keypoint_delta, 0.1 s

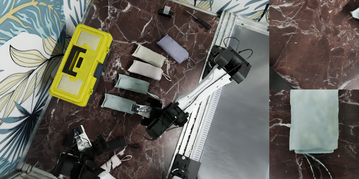R 39 834 -6, -53 83 15, 25 -1 97, 83. L -195 767 -130, -17 89 42, 92 -1 40, 93. Camera 909, 0 99 11, 100 0 0

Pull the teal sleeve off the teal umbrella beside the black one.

R498499500500499494501500502 L499500500504500502496501498
